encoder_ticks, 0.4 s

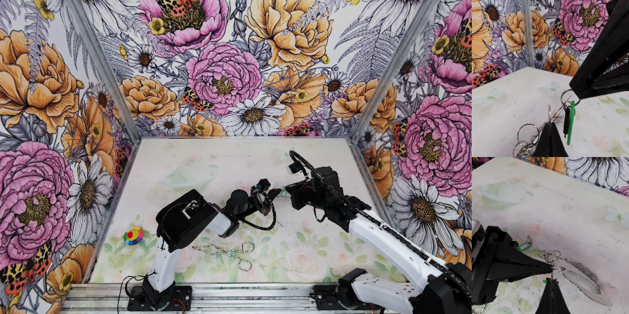R joints 25 66 46 -19 -9 -3, 306 -131 188, 64 47 -61, 56 -83 -4, 1. L joints -46 118 47 70 15 -1, 325 -101 138, 48 -87 -2, -87 -48 1, 2. Camera -138 58 886, 65 0 -76, 0 -100 0
2336,2800,2576,1835,1947,2011,1,1520,3391,2585,2848,2217,2037,2

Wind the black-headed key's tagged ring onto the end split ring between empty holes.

2331,2816,2562,1846,1950,2008,0,1522,3396,2585,2856,2210,2037,0
